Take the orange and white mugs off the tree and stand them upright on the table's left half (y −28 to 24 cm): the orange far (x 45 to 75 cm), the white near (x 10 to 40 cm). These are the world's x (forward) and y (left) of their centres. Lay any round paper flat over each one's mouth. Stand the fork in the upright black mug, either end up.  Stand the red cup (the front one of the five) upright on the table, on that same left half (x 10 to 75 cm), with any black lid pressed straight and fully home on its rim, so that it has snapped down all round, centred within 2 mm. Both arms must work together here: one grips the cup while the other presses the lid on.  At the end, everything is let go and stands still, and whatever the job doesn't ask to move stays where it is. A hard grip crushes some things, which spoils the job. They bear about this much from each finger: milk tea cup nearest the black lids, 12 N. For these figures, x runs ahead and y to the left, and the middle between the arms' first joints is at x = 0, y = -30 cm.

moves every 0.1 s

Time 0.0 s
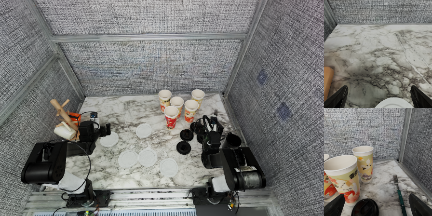C549 R566679383518505598598502482093 L404696390496547588600500505093

R497502500493497500492 L504497495502507498500
R494504500486493499492 L509494491504514497500
R486506500481490499495 L519491489507521495500
R480512500477489498500 L528483493510525495500
R473528498471488498500 L542480498513527494500
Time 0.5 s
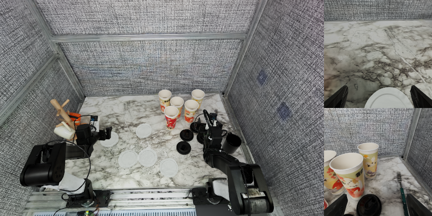C549 R563677383511518598599499489086 L409698386513546588599494488093

R468537495468488498500 L549479500514528494500
R475530495476491498500 L538482501511520496500
R477525494480492498500 L540487502510519497500
R478522494481492498500 L542489503509519496500
R477517497484492498500 L541491504509518497500
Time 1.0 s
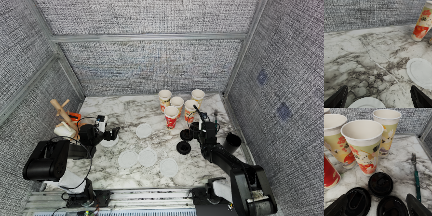C549 R553687381500545589600496502086 L424696386537538585593490464093

R477515499484492499500 L543490505509517496500
R478516497484493499500 L544485508511517496500
R477516497484493499500 L546483510511517495500
R478515497484492499500 L546482513512516494500
R480516497484492500500 L547481513512516494500
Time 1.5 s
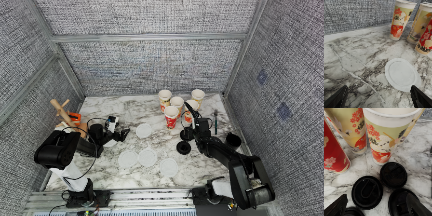C549 R545694380493563578599495513086 L441697387556532576582488445093

R482516497484493500500 L547483513511516494500
R484515497484492500500 L548484512511516494500
R486514497484492500500 L548485512511516493500
R489514497484491499500 L547487511510516493500
R492509497489493499500 L547488511510517493500
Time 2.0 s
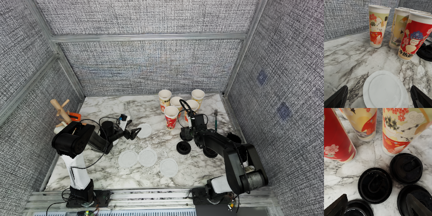C549 R540700380488577563598498521086 L459698391572523565569488428093

R495505497493495499500 L547488511510517493500
R497501497497497500500 L545490509509517493500
R498498500 L546493507509518493500
R498497502 L545495507509518493500
R498496502 L539495506508517494500
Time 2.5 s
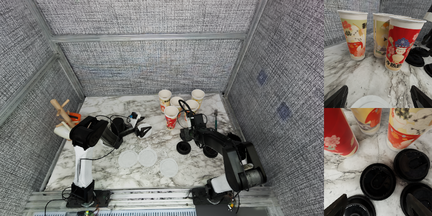C549 R540702378486579559597499524086 L477699395585514550552491415093

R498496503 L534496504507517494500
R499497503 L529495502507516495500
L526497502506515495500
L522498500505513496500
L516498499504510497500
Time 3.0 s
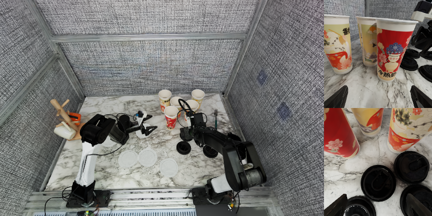C549 R539701379486579559597499525086 L487699398593507536537493407093

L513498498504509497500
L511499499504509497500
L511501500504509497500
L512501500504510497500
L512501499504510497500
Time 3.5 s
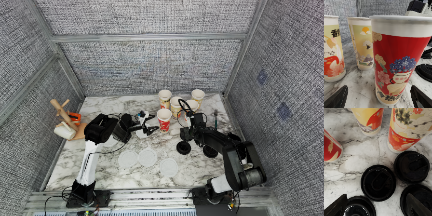C549 R539701379486579559597499525086 L490700398596504527528495404093

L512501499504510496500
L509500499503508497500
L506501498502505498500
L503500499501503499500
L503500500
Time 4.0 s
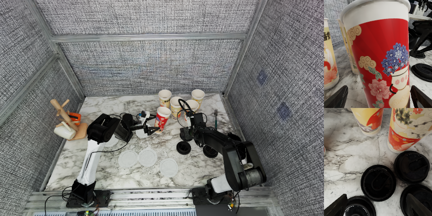C549 R539701379486579559597499525086 L492700397598501520520497402093

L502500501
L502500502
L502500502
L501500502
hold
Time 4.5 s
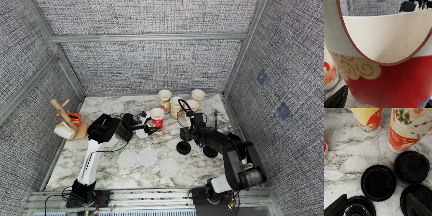C549 R539701379486579559597499525086 L493700397598500520520497402093

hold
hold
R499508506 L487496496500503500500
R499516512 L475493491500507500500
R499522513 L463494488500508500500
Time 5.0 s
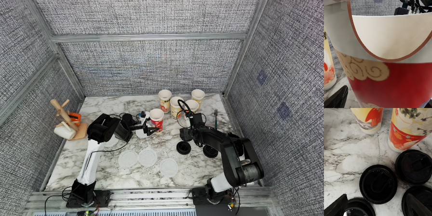C549 R539705380486581557597499525086 L491701396599500516516497401093

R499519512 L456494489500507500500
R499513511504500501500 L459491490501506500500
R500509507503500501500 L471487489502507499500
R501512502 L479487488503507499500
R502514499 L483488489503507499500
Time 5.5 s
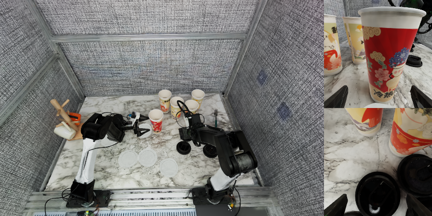C549 R538709384486579559597499525086 L477701395599500511511496401093

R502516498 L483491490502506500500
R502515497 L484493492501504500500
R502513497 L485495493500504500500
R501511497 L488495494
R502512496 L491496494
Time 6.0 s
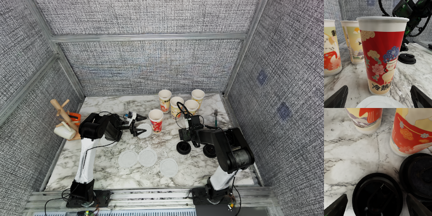C549 R538712385486579559597499525086 L473700393600499506506498400093

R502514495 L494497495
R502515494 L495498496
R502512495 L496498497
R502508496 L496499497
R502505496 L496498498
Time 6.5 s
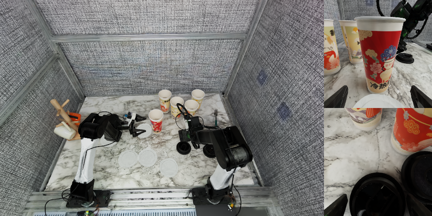C549 R538715384486579559597499525086 L472701392600499505505497400093

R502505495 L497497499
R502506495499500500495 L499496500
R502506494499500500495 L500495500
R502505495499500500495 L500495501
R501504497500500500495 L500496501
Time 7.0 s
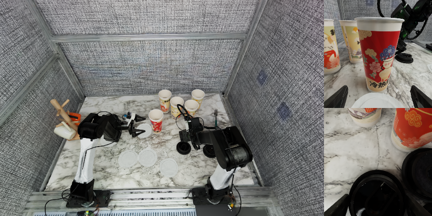C549 R539716383486580559597499524079 L472700392600499505505497400093

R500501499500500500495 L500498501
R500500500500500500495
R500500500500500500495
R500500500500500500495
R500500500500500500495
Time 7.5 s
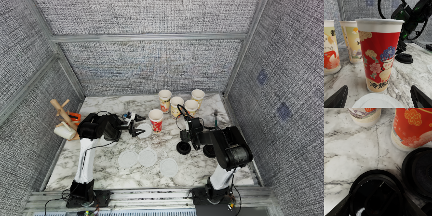C549 R539716383486579559597499524071 L472700392600499505505497400093

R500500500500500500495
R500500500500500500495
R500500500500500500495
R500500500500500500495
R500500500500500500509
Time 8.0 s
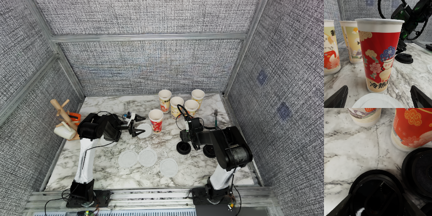C549 R539716383486579559597499524070 L472700392600499505505496400093

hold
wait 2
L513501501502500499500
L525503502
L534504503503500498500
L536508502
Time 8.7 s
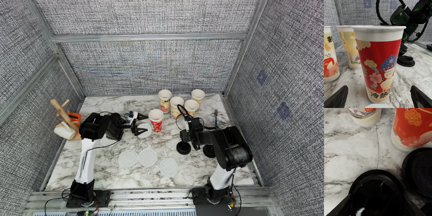C549 R539716383486579559597499524070 L478697393600498503503501400093

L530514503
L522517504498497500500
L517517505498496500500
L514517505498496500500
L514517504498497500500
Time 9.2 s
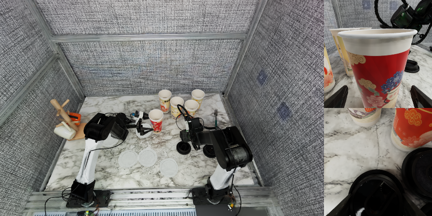C549 R539716383486579559597499524070 L485697393600496504504502400093

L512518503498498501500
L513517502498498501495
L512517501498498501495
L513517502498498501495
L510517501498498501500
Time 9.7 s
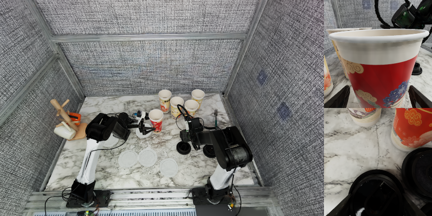C549 R539716383486579559597499524070 L488697394600496504504503400087

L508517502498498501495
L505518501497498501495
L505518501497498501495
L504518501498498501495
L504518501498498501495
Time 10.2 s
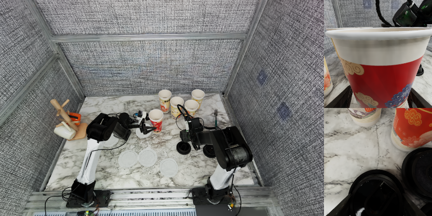C549 R539716383486579559597499524070 L489698394600496505505502400078

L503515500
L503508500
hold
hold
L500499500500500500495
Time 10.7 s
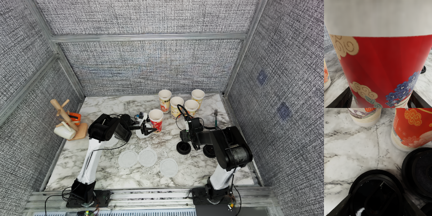C549 R539716383486579559597499524070 L490701394600497506506501400076

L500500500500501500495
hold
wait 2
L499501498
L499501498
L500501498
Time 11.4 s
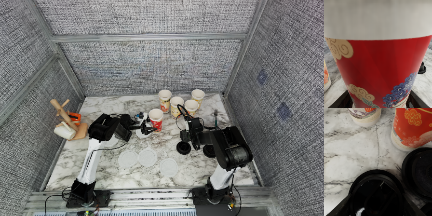C549 R539716383486579559597499524070 L490701394600497506506501400072

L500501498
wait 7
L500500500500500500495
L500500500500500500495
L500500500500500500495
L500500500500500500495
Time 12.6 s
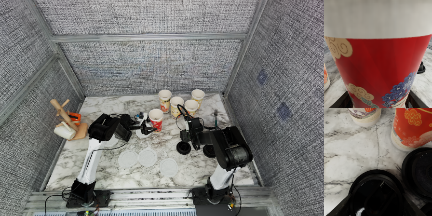C549 R539716383486579559597499524070 L490701394600497505505501400070

L500500500500500500495
L500500500500500500509
hold
hold
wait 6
R500490500500500500506
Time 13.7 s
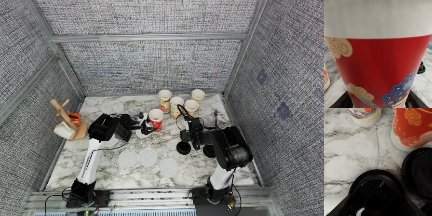C549 R539716383486579559597499524070 L490701394600497505505501400070

R500479500
R495461499500496500500
R490443500501492500500
R481432499501489500500
R475432493499487499500
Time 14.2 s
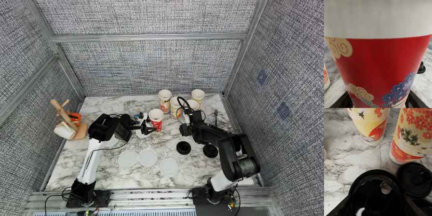C549 R536699386482577561596499529070 L490701394600497505505501400070

R470439485496487499500
R465444480495486498500
R462447479494486498500
R460447480495487498500
R456450483496486498500
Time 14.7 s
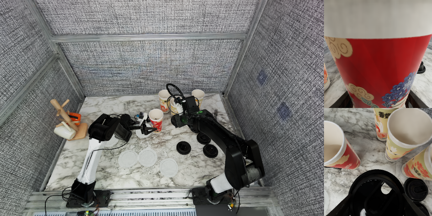C549 R521675384472577558589499545070 L490701394600497505505501400070

R453457484496485498500
R458477489495486497500
R467493491494488497500
R476502493495490497500
R480500494496491498500
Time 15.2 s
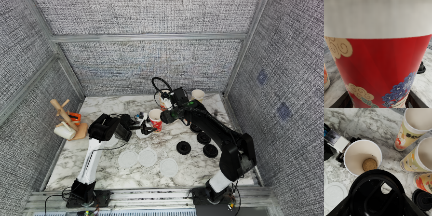C549 R507667383465579550582499558070 L490701394600497505505501400070

R484495495499492499500
R485494498500493500500
R487496499500493500500
R487498500500494500500
R486499500500494500500
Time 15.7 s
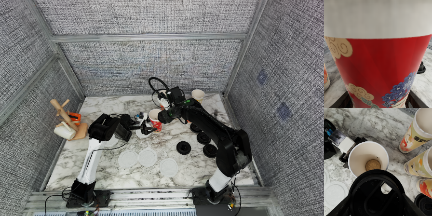C549 R504669384463580547578499562070 L490701394600497505505501400070

R486497500501494501500
R485496502501493501500
R487494502502494501500
R488492502502495502500
R490491500502496502500
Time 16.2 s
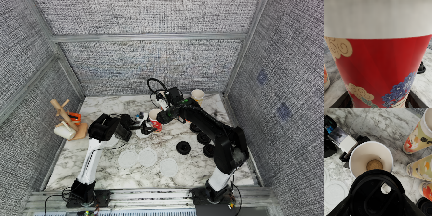C549 R502671385462581544576500565070 L490701394600497505505501400070

R491490500502497502500
R492490500502497502500
R492490500502498501500
R493492499502498501500
R495496499
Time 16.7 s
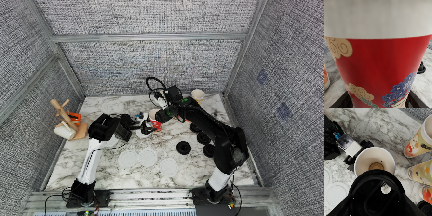C549 R500668385460580545574499567070 L490701394600497505505501400070

hold
hold
hold
R494501506
R487501513499500499500
R482501518498500498500
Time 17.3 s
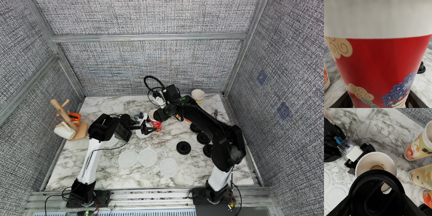C549 R496668388459579545573499568070 L490701394600497505505501400071

R481503519497501498500
R485507515496501497500
R488509513495502496500
R494509507496502496500
R498511503496503496500
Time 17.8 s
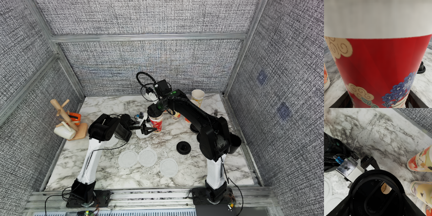C549 R488669395459581543572500570070 L490701394600497505505501400071

R502513499495503496500
R503513500496503496500
R503513500497503497500
R504512498498503498500
R504511498498502498500
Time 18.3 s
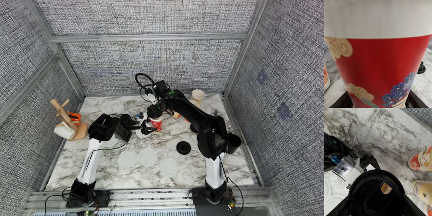C549 R488672395461582541572500569070 L490701394600497505505501400071

R505512497499502499500
R506512496
R507512495501502500500
R507508493501502501500
R509510491
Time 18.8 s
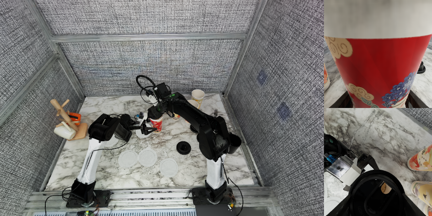C549 R489673395460581544573498569069 L490701394600497505505501400071

R509511491499502500500
R508511492
R507511493497502499500
R507511494496502499500
R507511493496502499500
R507511493496502499500
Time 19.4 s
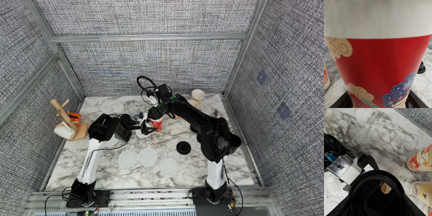C549 R489673395459579546573498569069 L490701394600497505505501400071

R507511493496502499500
R507510494496502499500
R505509495496501499500
R503506496497501499500
R502506495497500499500
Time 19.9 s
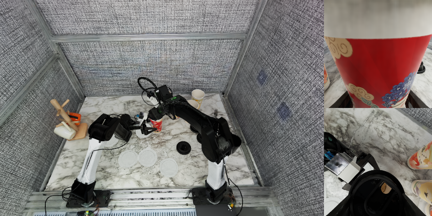C549 R490675394460579546574498568069 L490701394600497505505501400071

R502505495497500499500
R503505495497500498500
R503505495497500498500
R502505495497500498500
R502504497
R502504497
R502504497
R502504497
R502504497
R502503498
R501502499
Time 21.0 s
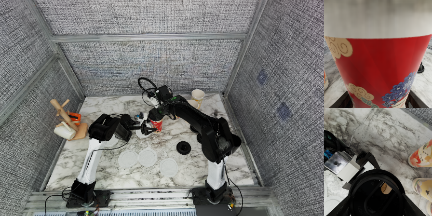C549 R490675393460580544574499567069 L490701393600497504504502400071

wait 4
R502513498497500498500
R503522496495500496500
R504525495494500496500
R506531492492500494500
R507536491491500493500
R508539489489500492500
R510542488488500491500
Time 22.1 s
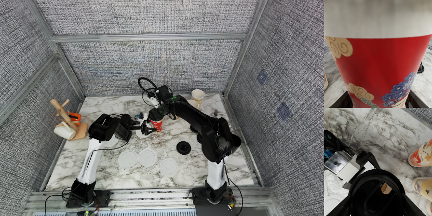C549 R490675393461581544574500567069 L491701393600497504504501400071

R511545487488500491500
R512547486487501490500
R512550484486501490500
R513553484486501489500
R514554483485501489500
R514554483485501489500
R513554483485500489500
R513554483485500489500
R513554483485501489500
R514554483485501489500
R514554483485501489500
R513554483485501489500
R513554483485500489500
R514554483485501489500
R513554483485501489500
R513554483485501489500
R513554483485500489500
R513554483485500489500
R510540487489500492500
R507525491494500495500
R507524491494500495500
R503510495498500499500
R500496500503500502500
R500495500503500502500
R500495500503500502519
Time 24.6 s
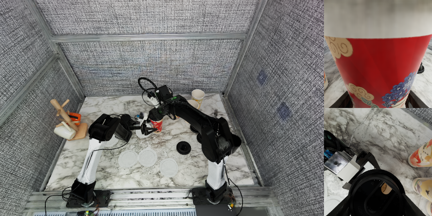C549 R490675393460581544574500567073 L491701393600497504504501400071

R500495500503500502519
R500495501503500502512
R500495503503501501500
R500495503503501501500
R500495503504501501500
R501494503503501501500
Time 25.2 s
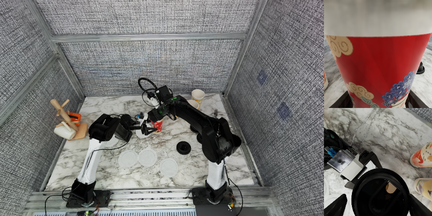C549 R490675392459580543573500568088 L491701393600497504504501400071

R500495503503501501500
R500487503 L499491500
R500480502 L499482500
R507476502500503500500 L496470508500494500500
R512471502498504500500 L494458516500489500500
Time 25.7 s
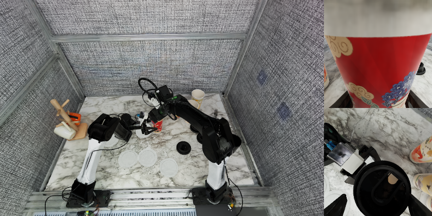C549 R492675390463584540574500567088 L490701395600499508508497400071

R507471505501504502500 L494458515502490499500
R514470508502505503500 L492457523506490498500
R522473508501507503500 L490462528507491498500
R528469509502508504500 L489467533506492498500
R532465510503509504495 L488465538507492498500
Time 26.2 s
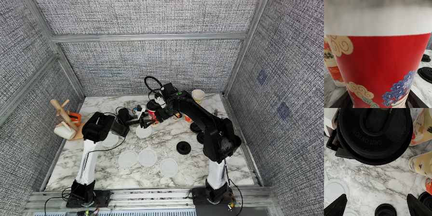C549 R503675388471590533580503560087 L485694407597501526526494404071

R534463509505508505495 L489465539508493498500
R535463509505507505495 L490470537507494498500
R522466510507504505495 L495477523506498498500
R522472510507504505495 L495485523505498499500
R524475511507503504495 L494493525503498499500
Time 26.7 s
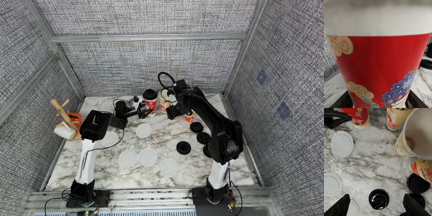C549 R518672388477592531587505549078 L480688422593499537537498407071

R532477511506504504495 L492494533503497499500
R525478512507503504495 L494491524504498499500
R524482511506503503495 L493490524504498499500
R525486512506502503495 L494490526505498499500
R532488513506503502495 L493490533505497499500
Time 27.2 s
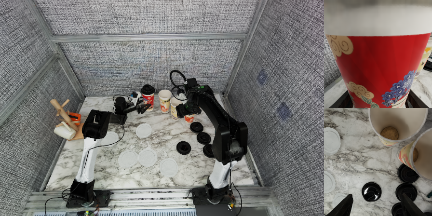C549 R532673388480594528591507541069 L475689435589500546546497411071

R526486513507503502495 L495491523505498499500
R525487515507503502495 L493494523504497500500
R526488516507503502495 L494495525504497500500
R533492518506504501495 L494495533505496499500
R526491517507503501495 L496493523505497499500
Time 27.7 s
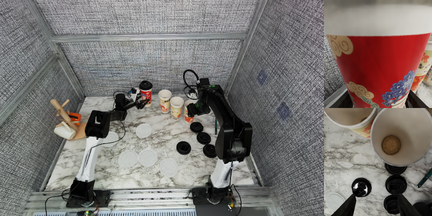C549 R547674389484595527595507531060 L471692448584501554554498416071

R525496519506503500495 L495498519505496499500
R527501521505503500495 L496500518505496499500
R534505524504505499495 L497500522506494499500
R528502523505504500495 L499496516506496499500
R527501525505504499495 L500498508506497499500
